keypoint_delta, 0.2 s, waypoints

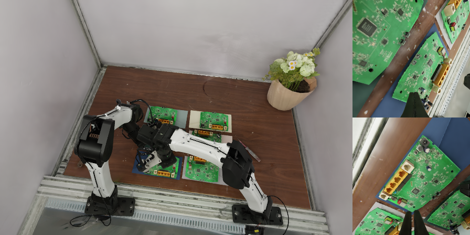R -38 875 331, -3 100 2, -50 -3 87, 5. L -101 910 397, 53 76 -37, 44 -62 -64, 2. Camera 959, 1 84 54, 100 -2 0

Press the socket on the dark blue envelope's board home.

R476505482501499508503499499 L492520497508490496512486488
